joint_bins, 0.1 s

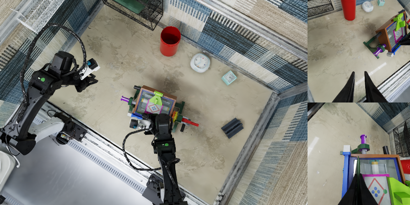R joints 37 79 48 -13 -26 -66, 253 -22 145, 24 74 -63, 84 17 51, 7. L joints 3 64 69 -64 24 24, 263 249 243, 47 -38 -80, -49 -86 12, 21. Camera 163 -126 1189, 16 9 -98, 53 -85 0

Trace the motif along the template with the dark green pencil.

128 128 128 128 128 128 0 128 128 128 128 128 128 60
